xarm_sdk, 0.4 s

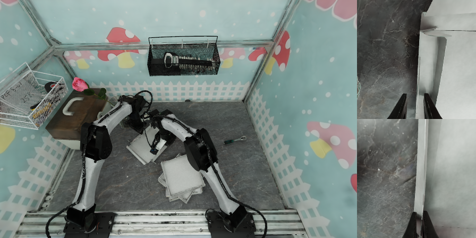R 374 -11 26, -1 -1 -100, 56 83 -1, 7. L 452 156 41, -2 1 -100, -60 -80 1, 20. Camera -53 -79 796, 62 0 -78, 0 -100 0
right.set_servo_cartesian([373.9, -11.0, 26.2, -179.5, -0.2, 145.7])
right.set_gripper_position(64)
left.set_servo_cartesian([452.4, 156.1, 41.1, 179.6, 1.1, -37.1])
left.set_gripper_position(183)

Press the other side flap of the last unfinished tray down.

right.set_servo_cartesian([374.2, -11.1, 26.3, -179.4, -0.1, 145.7])
right.set_gripper_position(26)
left.set_servo_cartesian([452.5, 155.2, 29.7, 179.6, 0.9, -37.1])
left.set_gripper_position(181)
